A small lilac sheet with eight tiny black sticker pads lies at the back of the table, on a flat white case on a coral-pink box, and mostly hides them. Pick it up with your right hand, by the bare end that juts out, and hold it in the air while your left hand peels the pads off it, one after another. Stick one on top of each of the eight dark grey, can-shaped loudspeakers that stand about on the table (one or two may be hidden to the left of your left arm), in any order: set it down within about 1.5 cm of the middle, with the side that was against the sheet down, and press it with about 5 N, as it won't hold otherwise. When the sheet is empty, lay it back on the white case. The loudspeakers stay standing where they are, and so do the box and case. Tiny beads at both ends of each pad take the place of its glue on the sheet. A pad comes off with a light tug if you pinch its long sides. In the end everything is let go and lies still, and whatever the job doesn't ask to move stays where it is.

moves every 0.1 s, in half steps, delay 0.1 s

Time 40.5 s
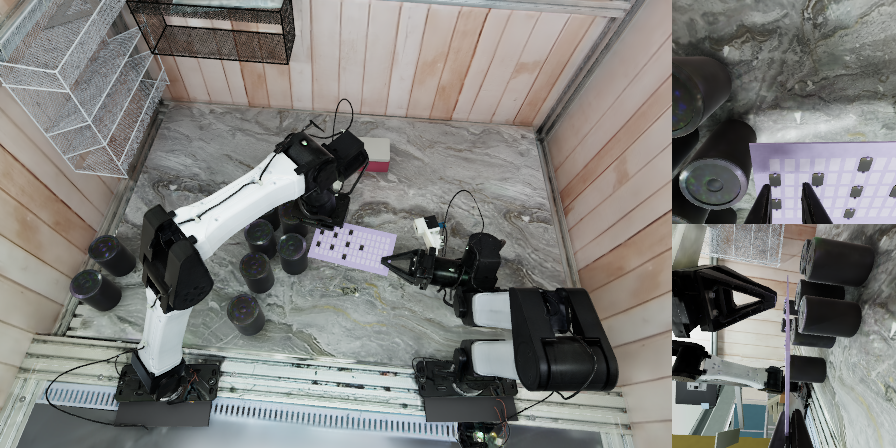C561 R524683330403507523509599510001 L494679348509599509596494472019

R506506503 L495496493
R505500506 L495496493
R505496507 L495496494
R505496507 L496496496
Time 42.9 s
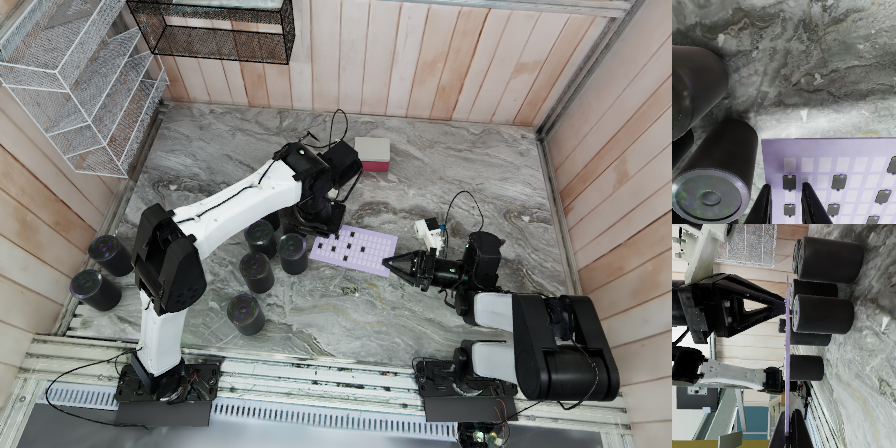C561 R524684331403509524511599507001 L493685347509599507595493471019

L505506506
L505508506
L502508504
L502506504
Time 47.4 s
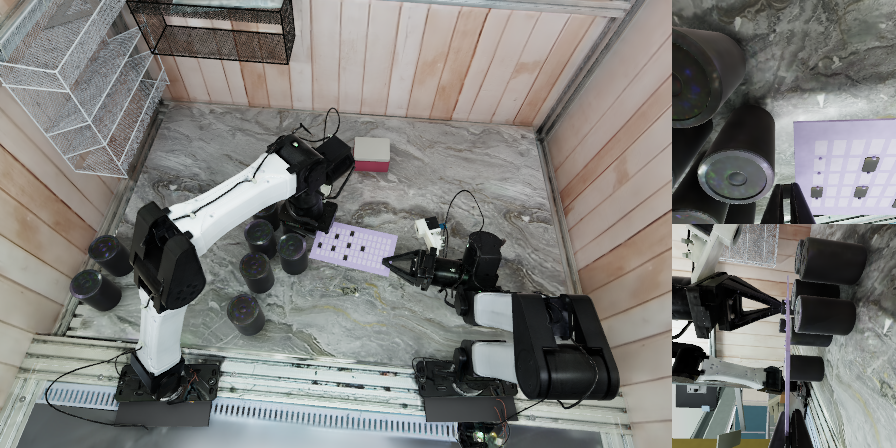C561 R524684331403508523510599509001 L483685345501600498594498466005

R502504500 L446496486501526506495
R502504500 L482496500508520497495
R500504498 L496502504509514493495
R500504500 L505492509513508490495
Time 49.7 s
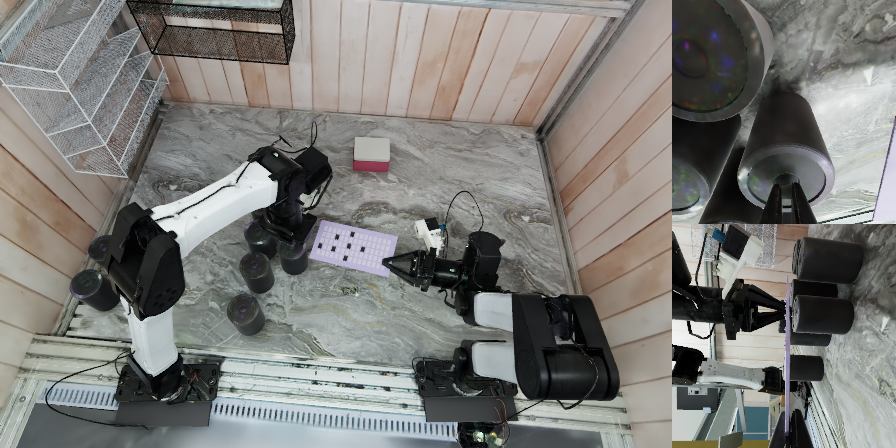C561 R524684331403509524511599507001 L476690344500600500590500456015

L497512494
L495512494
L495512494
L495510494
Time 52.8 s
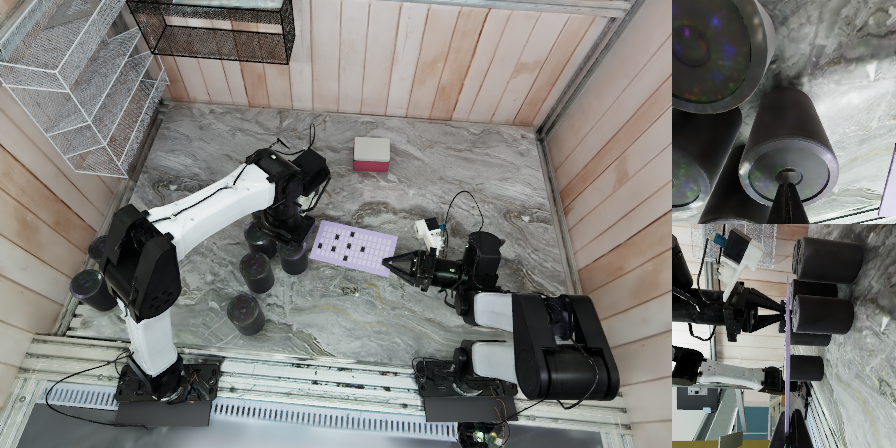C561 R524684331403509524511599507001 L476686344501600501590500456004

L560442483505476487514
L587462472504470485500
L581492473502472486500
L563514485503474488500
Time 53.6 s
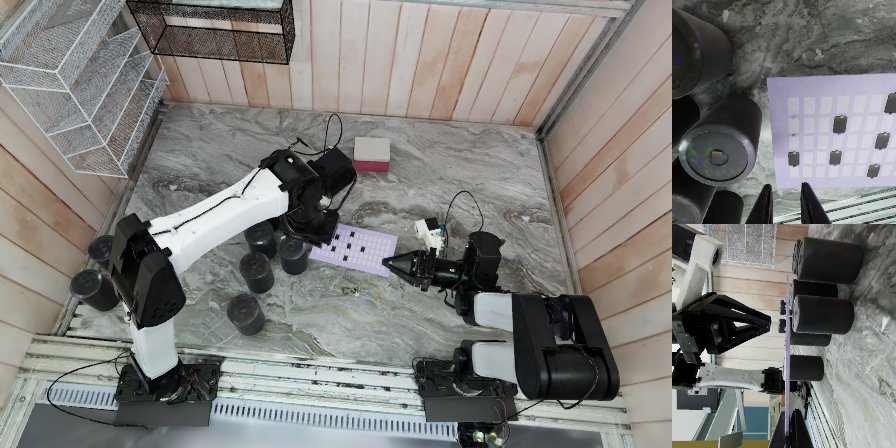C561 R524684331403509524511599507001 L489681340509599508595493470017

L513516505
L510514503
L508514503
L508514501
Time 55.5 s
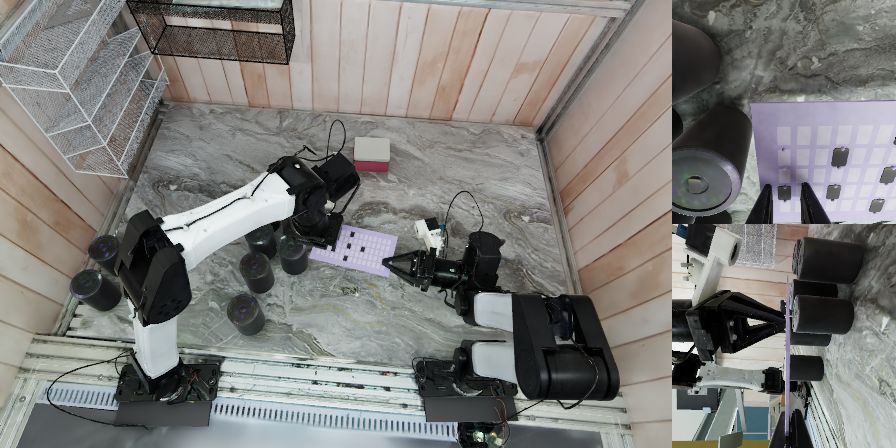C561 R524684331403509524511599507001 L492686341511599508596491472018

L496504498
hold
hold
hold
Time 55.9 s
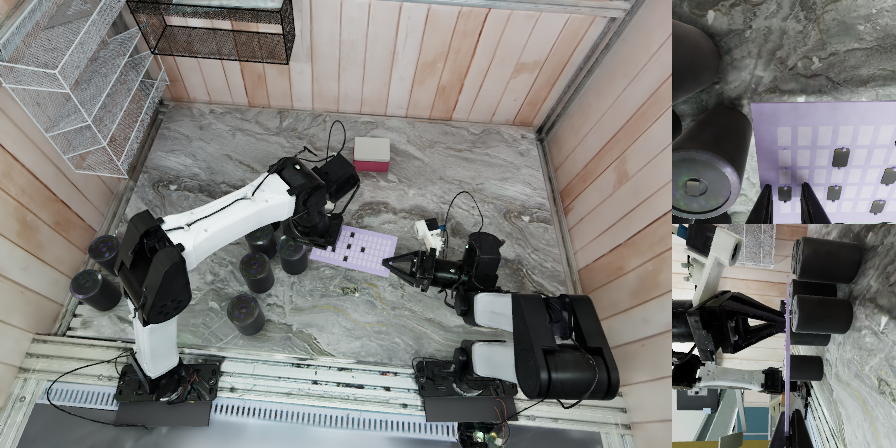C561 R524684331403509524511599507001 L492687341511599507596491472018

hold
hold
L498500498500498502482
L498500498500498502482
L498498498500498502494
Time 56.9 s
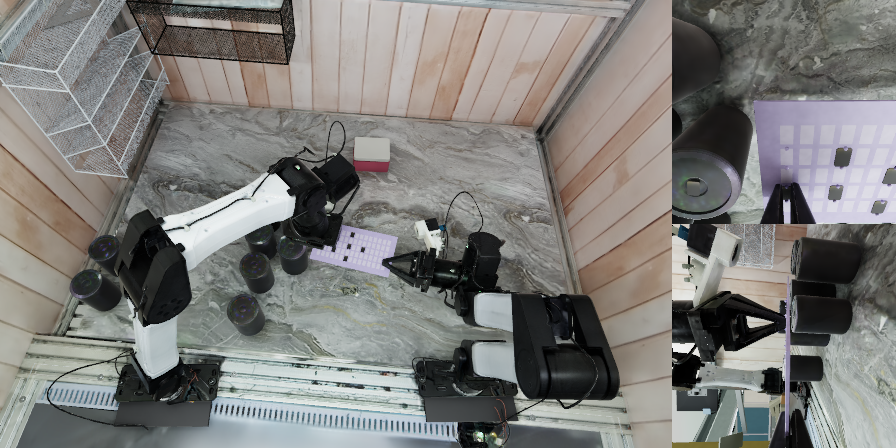C561 R524685331403509524511599506001 L491687341511599507596492472005

L478448523498500504495
L470444552496500504495
L451464584495502509495
L435488600489504513495
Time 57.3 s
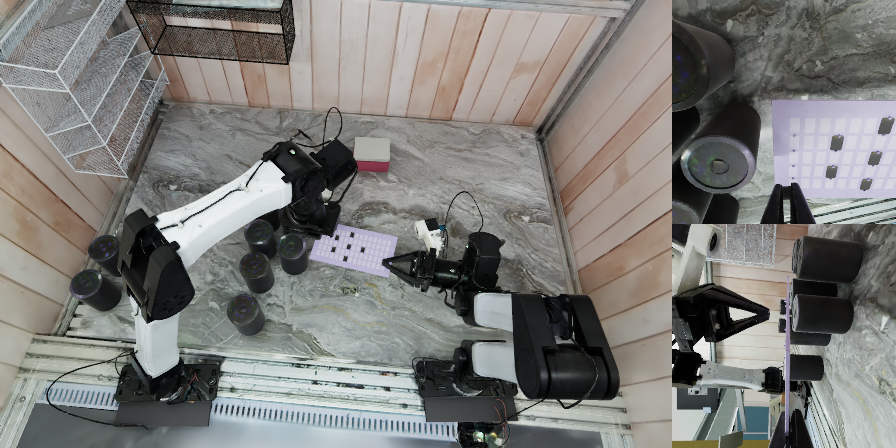C561 R524684330403509524511599507001 L488678348509599507597493475005

L428518597486508516495
L432532592486510516495
L451536562487512514495
L470534538493512509495
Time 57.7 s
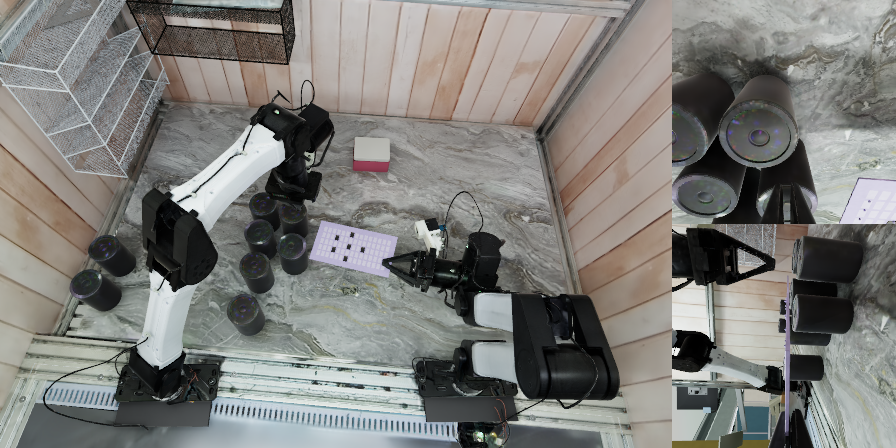C561 R524684330403509524511599507001 L477683365501600500597499477005

L487528512496512504495
L500526504500510500495
L504522504502508500495
L507510507504506498495
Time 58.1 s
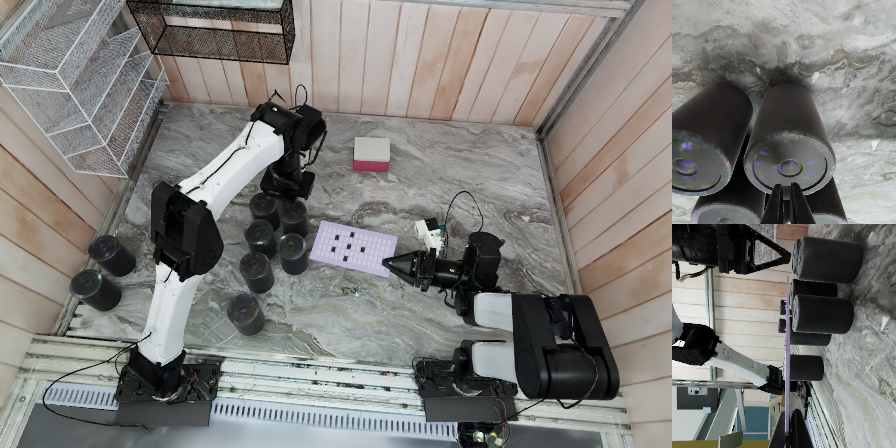C561 R524684331403509524511599507001 L474689365498600495597501475005

L509496511506504495495
L507494509506504497495
L507494509506504497495
L507494509506504497495
L507494507506504497496
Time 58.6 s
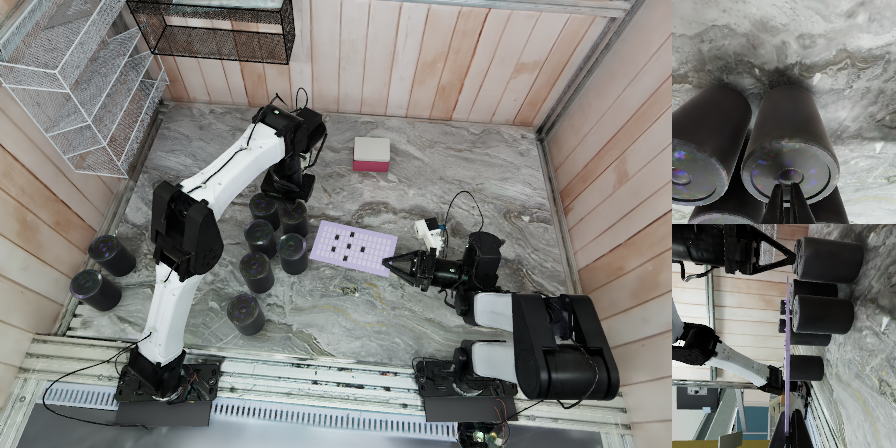C561 R524684331403509524511599507001 L474689366498600496597501474005

L505494506
L504494504
L502494500
L502494500
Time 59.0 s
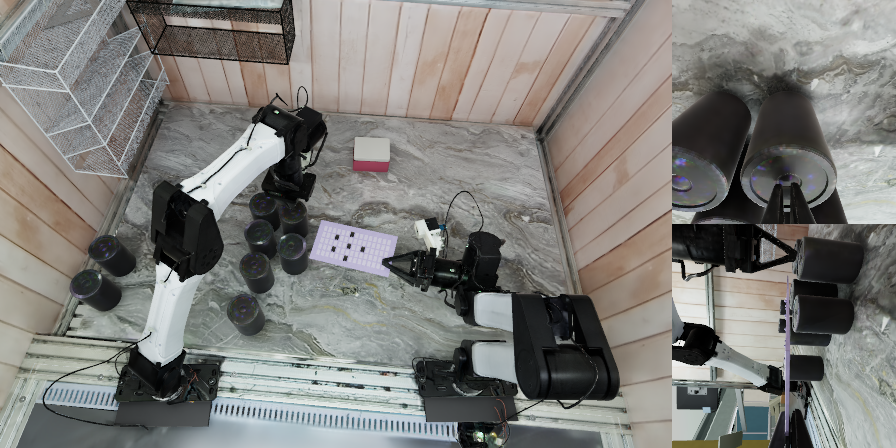C561 R524684331403509524511599507001 L475689367499600498596501473005

L502494498
L500494498
L500494498
L500494500
L500494500
L500494500
L500494500
L500494500
L500500500
L500504500
L500508500
L498514498
L500512498500500500514
L500508500500500500508
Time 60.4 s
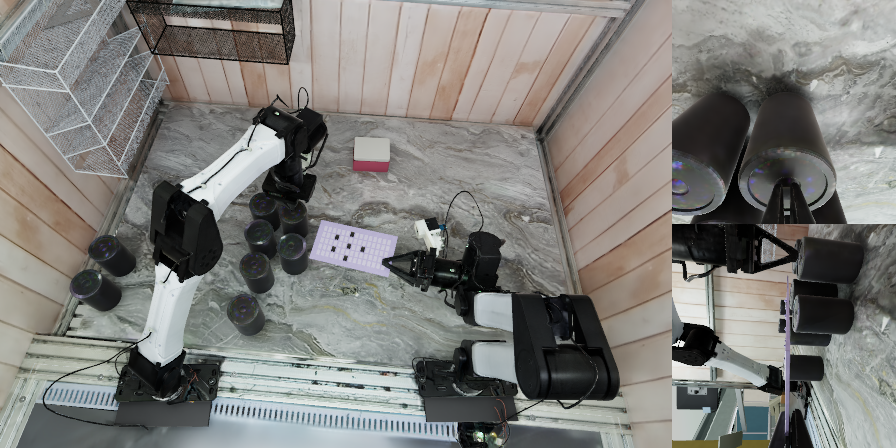C561 R524684331403509524511599507001 L475691366499600498596501472006

L500504502500500498505
L500504500
hold
hold
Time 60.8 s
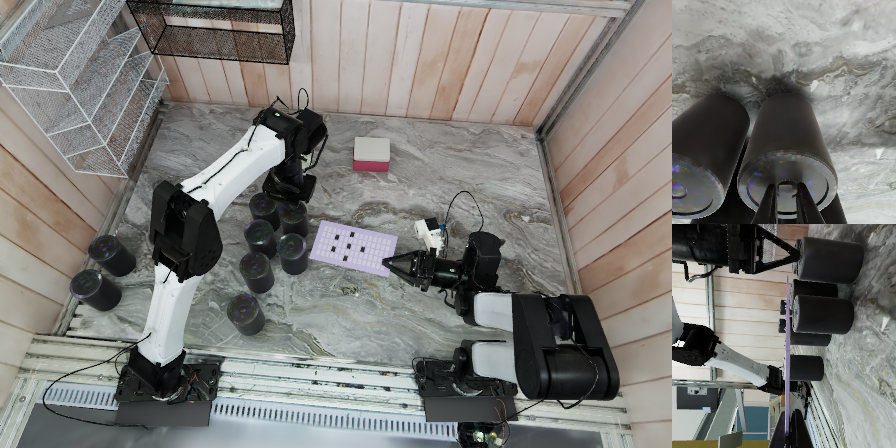C561 R524684331403509524511599507001 L475691367499600498596500472012

hold
L500486500
L500468500
L500462496
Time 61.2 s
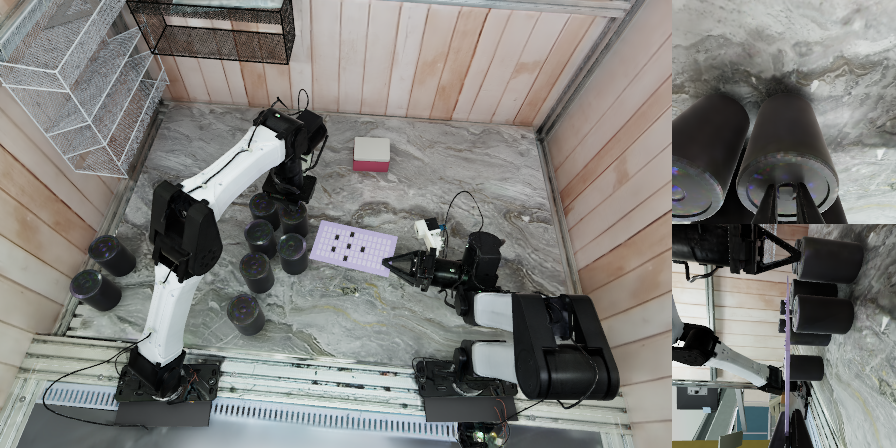C561 R524684331403509524511599507001 L475690366499600498596500472012

L497466492
L495494489496498502487
L495508491496498502487
L497518494
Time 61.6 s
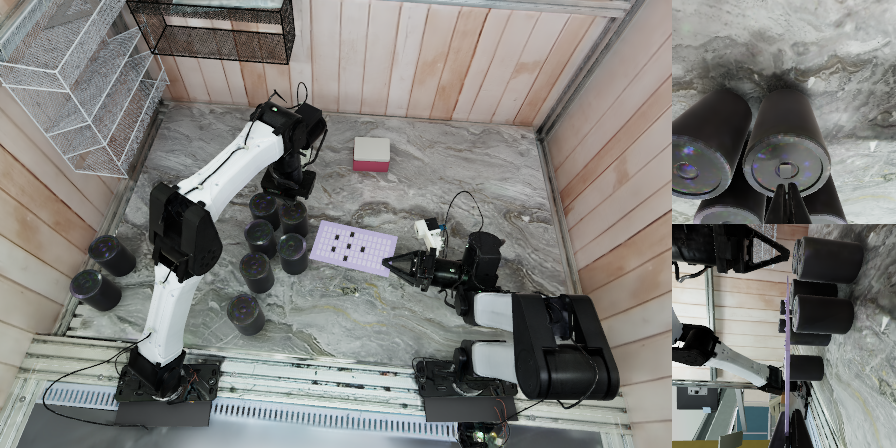C561 R524684331403509524511599507001 L475687366499600499596500472000

L500526496
L502538500
L504546504
L505532506
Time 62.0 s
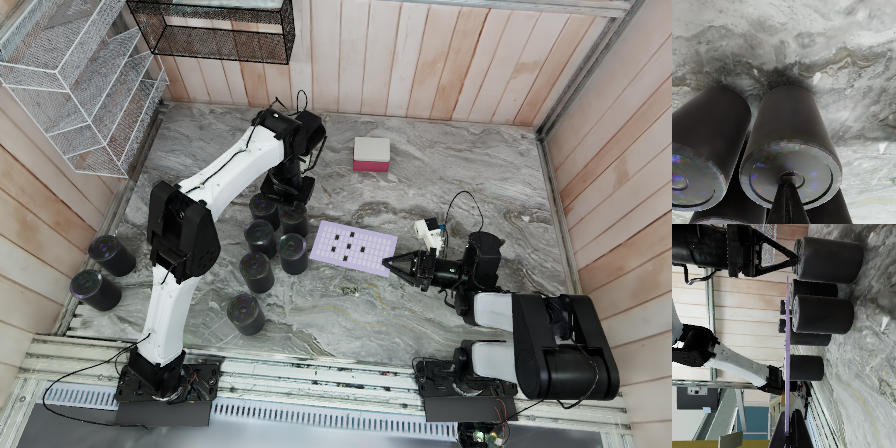C561 R524684331403509524511599507001 L474691365499600498596500472000

L505528506
L505528506
L505528506
L505528506
L505528506
L505528506
L505528506
L505526506
L505526506
L505526506
L505526506
L505526506
L505494506
L505460506
L521436490500500498519
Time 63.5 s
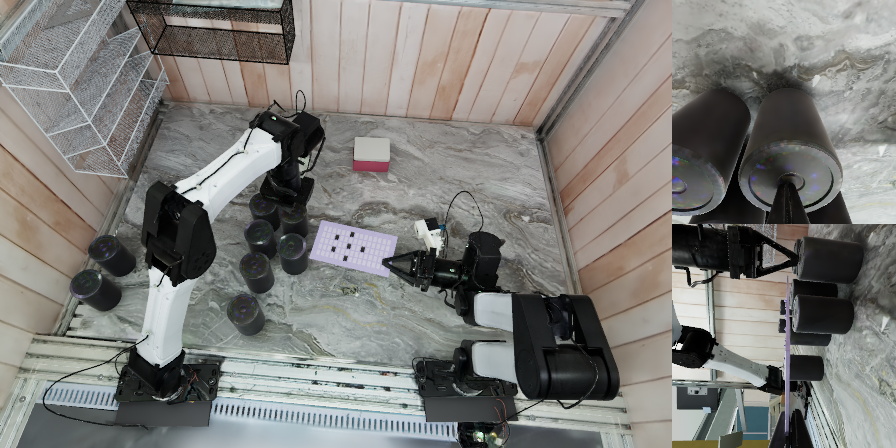C561 R524684331403509524511599507001 L475689366500600500596500472000

L535424468502500496519
L558442427498498496514
L582450406499498494500
L599460398503496490500
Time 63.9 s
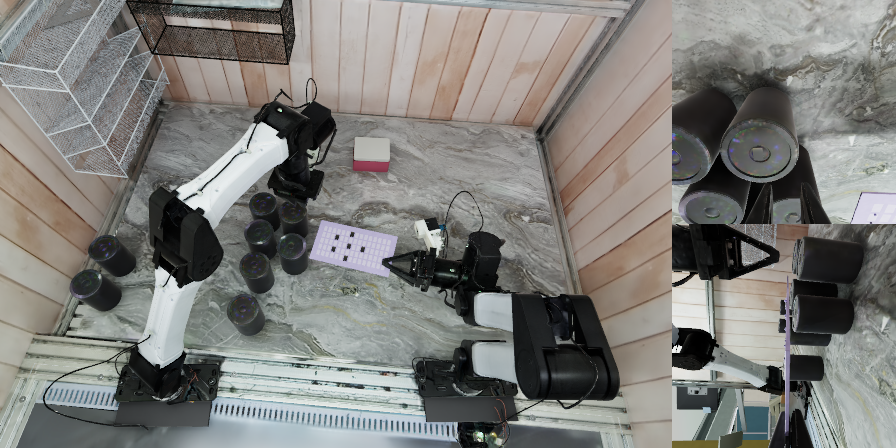C561 R524684331403509524511599507001 L484682361502600503595499470017

L603466398506492485500
L576484423506490485500
L551500454507488487500
L526510485505488489500
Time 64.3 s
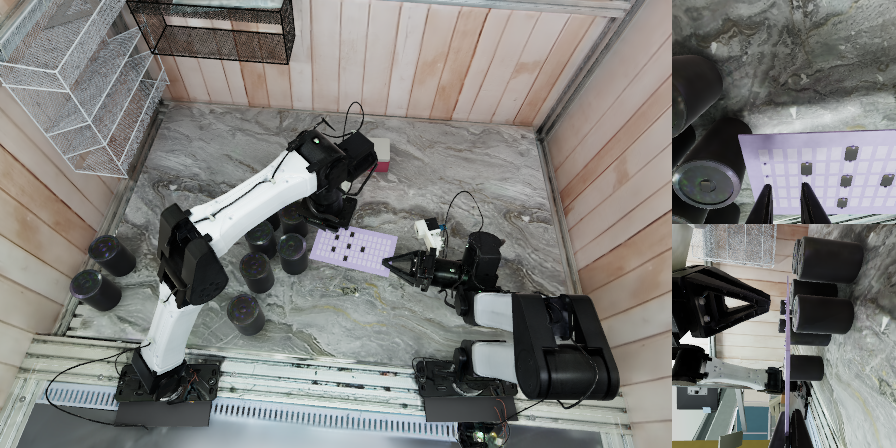C561 R524684331403509524511599507001 L499681345506600505594496467018

L513512507505488491500
L509500509503492492500
L505488509503494492500
L503480506503496494500
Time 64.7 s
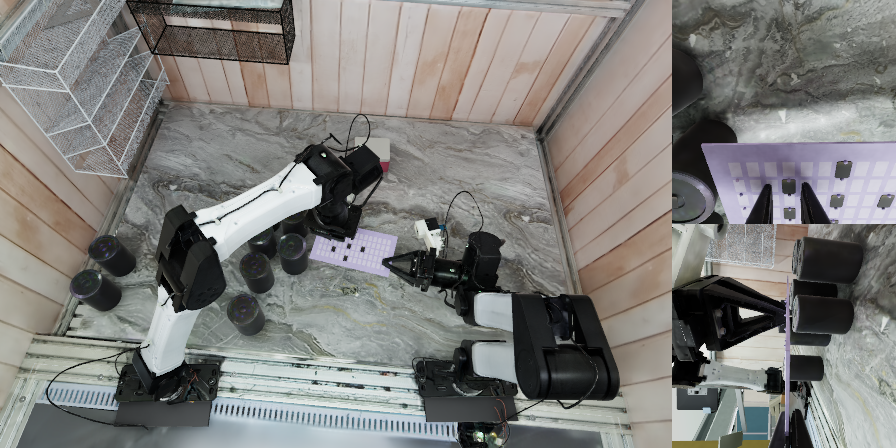C561 R524684331403509524511599507001 L500685345508600506595494470018

L500480502502496496500
L498480500
L498480500
L498482500
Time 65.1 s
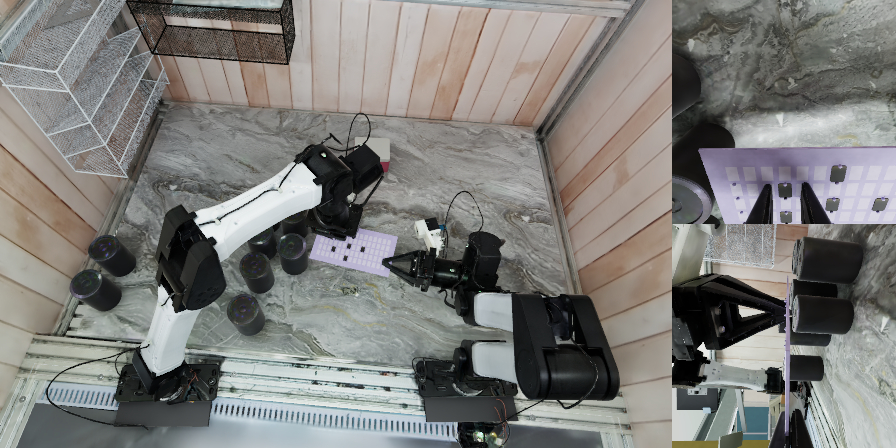C561 R524684331403509524511599507001 L501685345508599507596494471018

L498482500
L498484500
L498488502
L498496500
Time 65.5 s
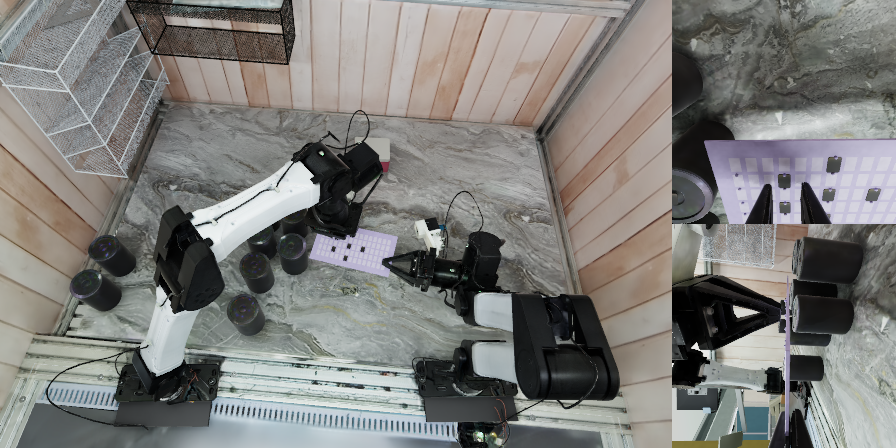C561 R524684331403509524511599507001 L500682345510599507596493472018

hold
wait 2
L500514502
L502526502
L502526502
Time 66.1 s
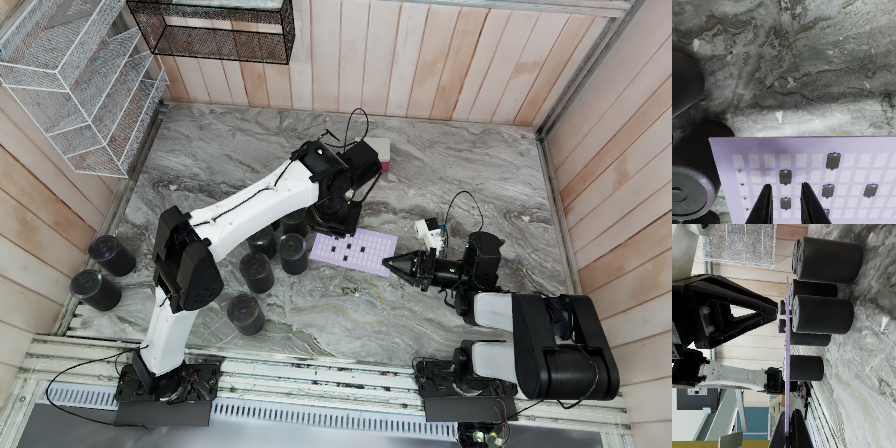C561 R524684331403509524511599507001 L500683345510599507596493472018

L500522502
L502514504
L502512502
L500512502
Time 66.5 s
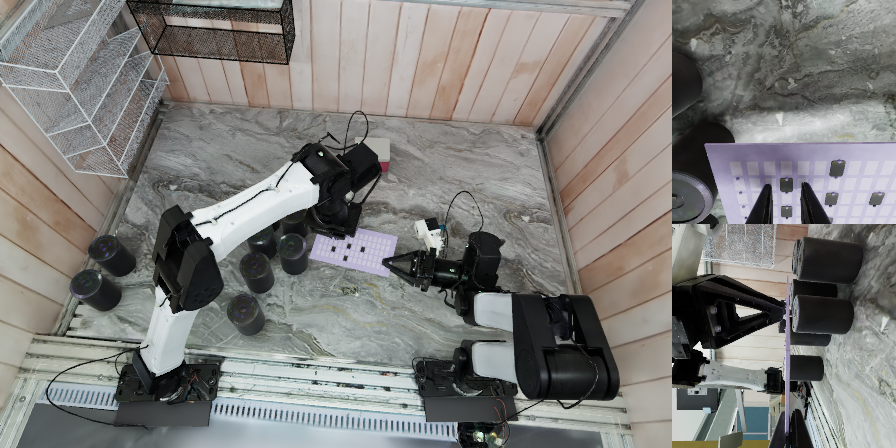C561 R524684331403509524511599507001 L500684346510599507596493472018

L500512500
L500510500
L500506502
hold
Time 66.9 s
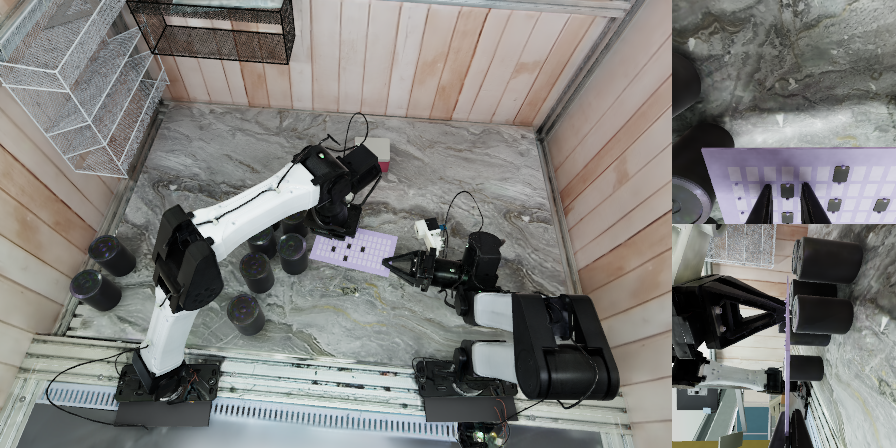C561 R524684331403509524511599507001 L500685346510599507596493472018

hold
hold
hold
L500500500502500500482
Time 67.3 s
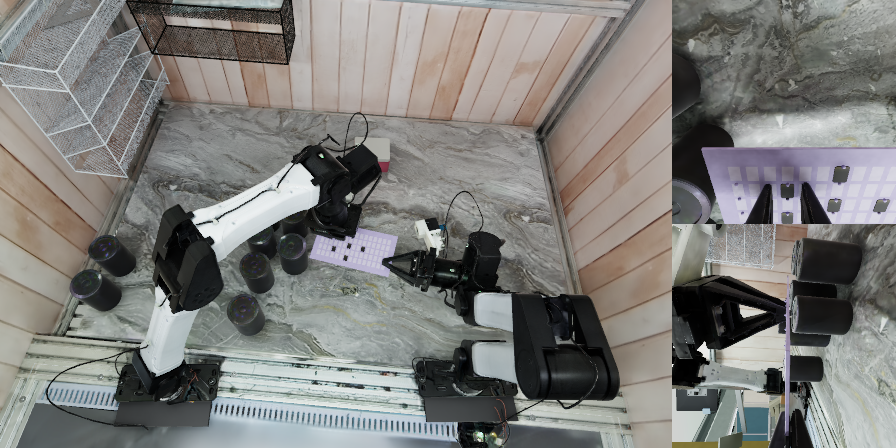C561 R524684331403509524511599507001 L500685346510599507596493472018

L500500500502500500482
L498500498500500500494
L500500498
hold
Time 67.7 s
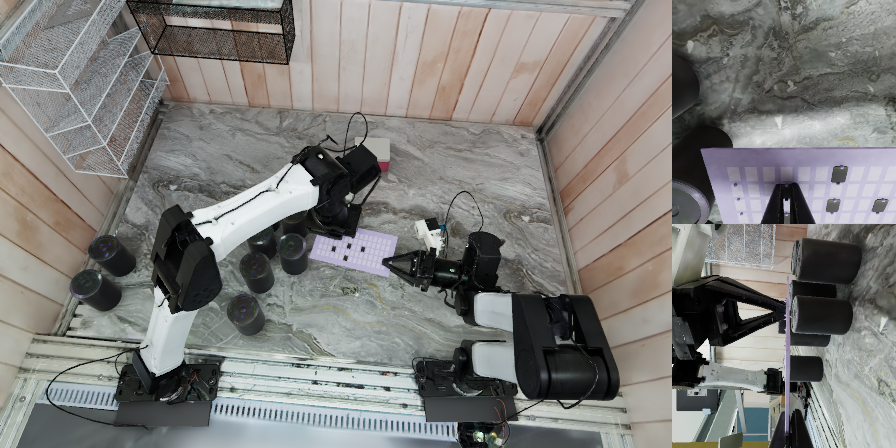C561 R524684331403509524511599507001 L501685346510599507596492472005

hold
L496480496
L493460495
L452448503498500504496
L413442512497500506496
L359460520493500511496
L327478522490502515496
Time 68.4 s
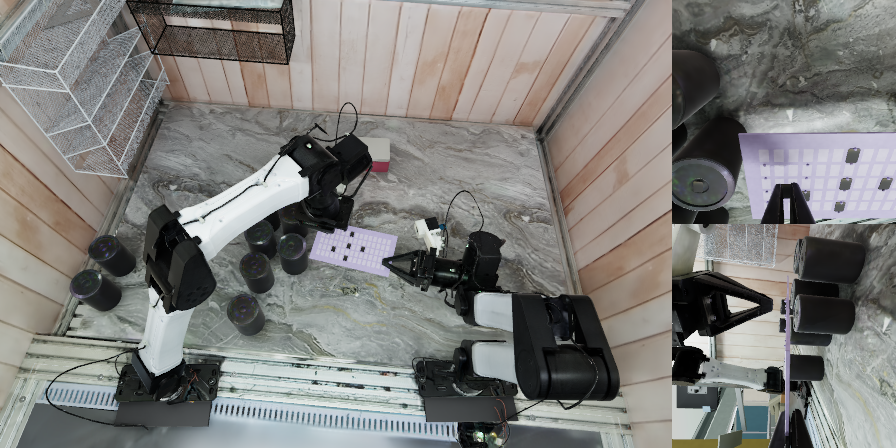C561 R524684331403508523510599508001 L490678349509599507596493475005

L319512517486506518496
L327536516486510516496
L378552510487514514496
L426552508493514509496
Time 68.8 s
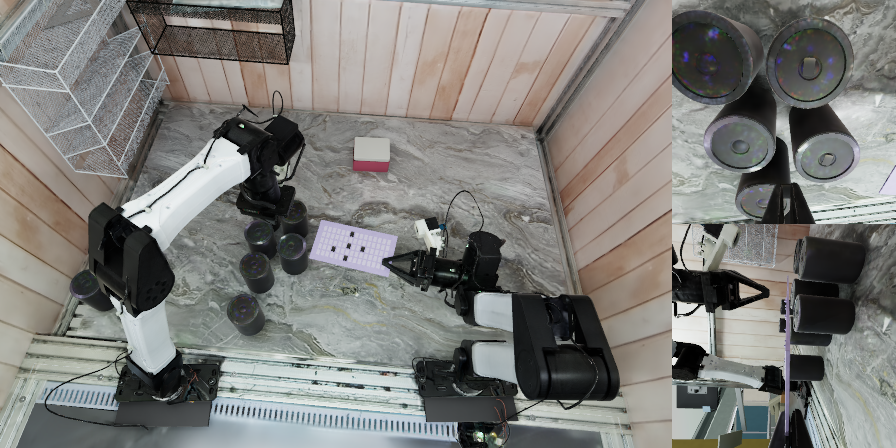C561 R524684331403508523510599508001 L463680351502600500598498479005

L477544511500514502496
L499538506502512500496
L503522510504508500496
L505508509504506500496
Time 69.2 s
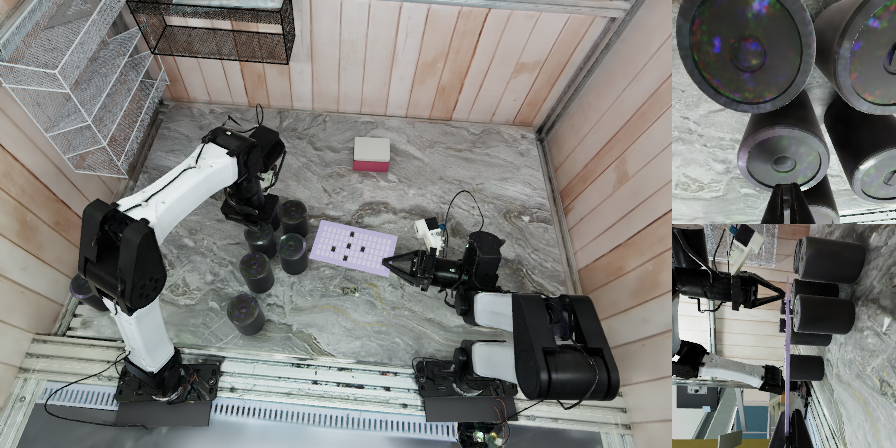C561 R524684331403508523510599508001 L457688351499600497597500475005

L503502506
hold
hold
hold
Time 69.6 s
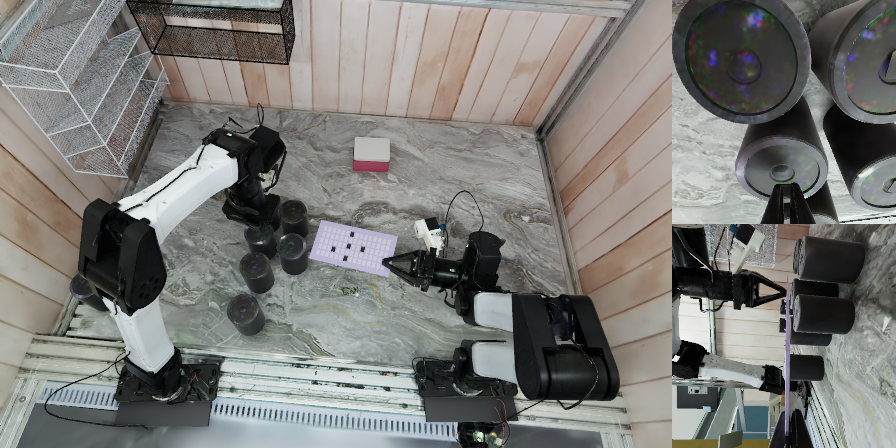C561 R524684331403508523510599508001 L457688352500600498596499474005

hold
L498508500
L498516500
L500518500
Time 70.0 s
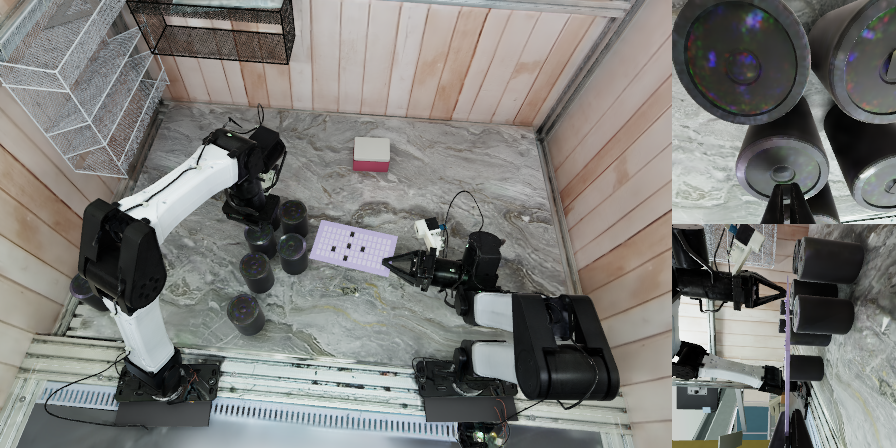C561 R524684331403509524511599507001 L457689352500600498596500473005

L500518502
L502512504502500500514
L500508504502500500508
L500504504500500500505
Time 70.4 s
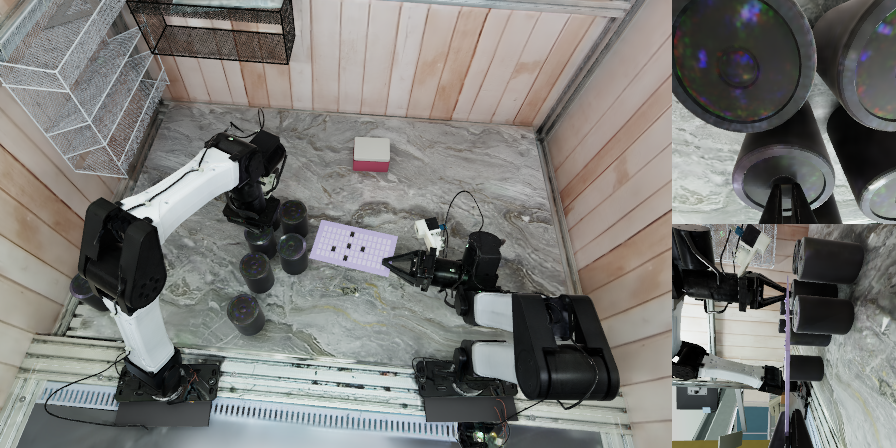C561 R524684331403509524511599507001 L457691352500600498596500473015

hold
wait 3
L502484502
L502468502
L500464502
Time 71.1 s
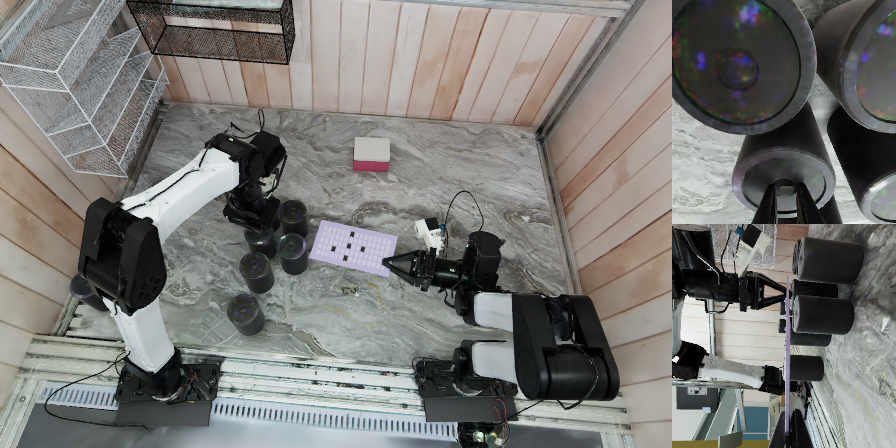C561 R524684331403509524511599507001 L457690352500600498596500472012

L498468498
L495490493498500502487
L497506492498500502487
L497518494
